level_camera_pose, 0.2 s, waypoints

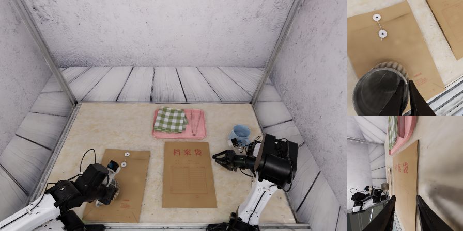R 212 834 465, -84 43 34, 45 89 -1, 39. L -247 801 304, 30 87 39, 89 -11 -45, 8. Camera 880, 0 74 67, 100 0 0
R553709366416543534545589499039 L438700326530587539589489455008

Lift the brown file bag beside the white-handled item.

R553711364417543535545589497040 L438700326530587539589489455000
